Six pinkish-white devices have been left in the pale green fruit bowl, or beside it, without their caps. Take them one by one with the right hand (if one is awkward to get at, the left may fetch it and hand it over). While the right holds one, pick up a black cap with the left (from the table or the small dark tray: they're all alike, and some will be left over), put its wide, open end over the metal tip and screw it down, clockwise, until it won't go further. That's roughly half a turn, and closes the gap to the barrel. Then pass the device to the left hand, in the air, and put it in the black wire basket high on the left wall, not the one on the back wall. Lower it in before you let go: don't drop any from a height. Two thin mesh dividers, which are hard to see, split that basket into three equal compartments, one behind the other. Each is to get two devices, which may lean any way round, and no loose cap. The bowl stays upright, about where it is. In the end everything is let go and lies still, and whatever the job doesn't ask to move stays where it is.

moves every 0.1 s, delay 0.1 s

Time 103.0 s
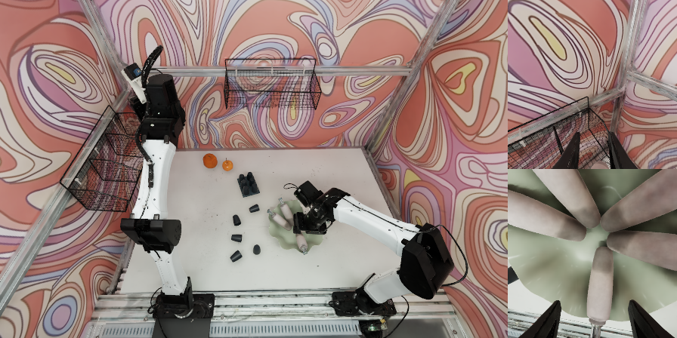C551 R549700337482598506598518503064 L407595399418507557557497582028

L460533536493508500490
L464531536495509499490
L468536536496507498490
L471540535498505497490
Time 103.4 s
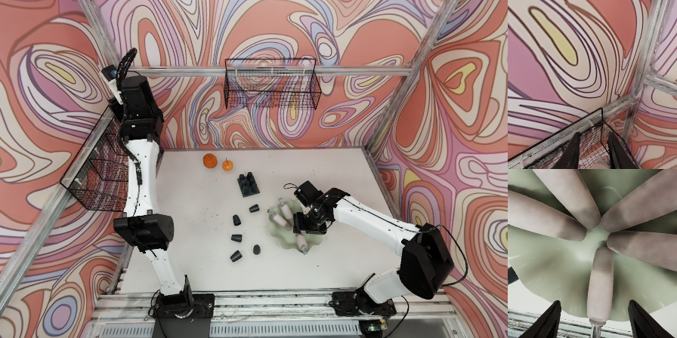C551 R549700337482598506598518503064 L391598401417508556556499583028

L476547532498501497490
L480553531498498496490
L486556531496498496490
L488556529496498496490
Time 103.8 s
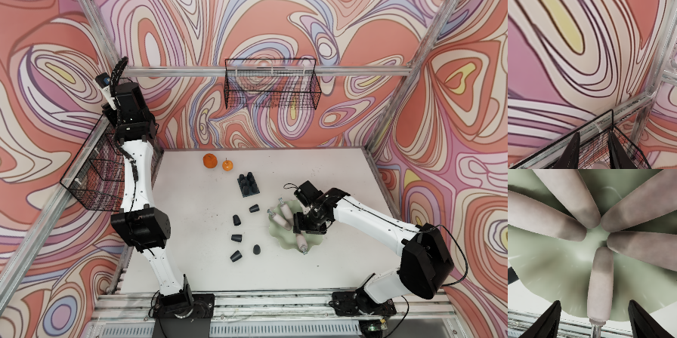C551 R549700337482598506598518503064 L384607404415510552552500585028

L492545524496500497490
L495533521498501497490
L497524518
L498521517
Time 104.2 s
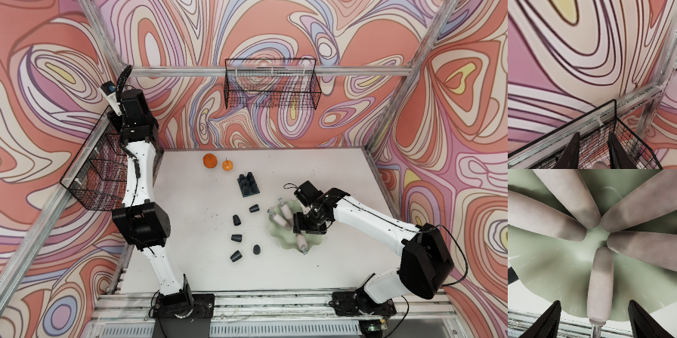C551 R549700337482598506598518503064 L382613405414512550551502586028

L498522518499502498490
L499523518498502498490
L499522516498502498490
L500517512498502498490
